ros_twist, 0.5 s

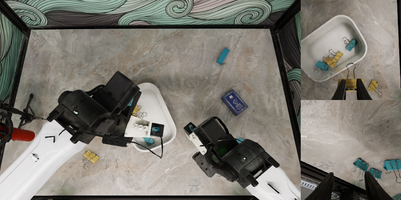R 186 -176 111, 7 3 -100, 62 -78 2, 45. L 252 57 194, -1 -28 -96, -99 16 -3, 19. Camera 166 -4 753, 30 1 -95, 0 -100 -1

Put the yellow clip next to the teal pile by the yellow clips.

right_twist: {linear: {x: 0.025, y: 0.054, z: -0.005}, angular: {x: 0.02, y: 0.01, z: 0.31}}
right_gripper: {position: 0.046}
left_twist: {linear: {x: -0.054, y: 0.108, z: -0.011}, angular: {x: 0.01, y: 0.02, z: 0.29}}
left_gripper: {position: 0.000}
